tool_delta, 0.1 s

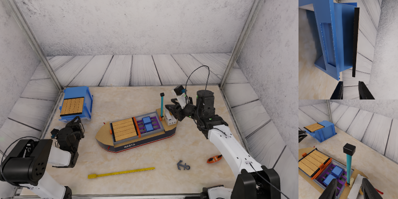R 96 605 506, -68 35 64, 68 -2 73, 43. L -385 750 518, -15 16 98, -2 -99 16, 22. Camera 865, 0 75 66, 100 1 0

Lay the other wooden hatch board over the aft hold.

R500500500500500500501 L499503504496500500501
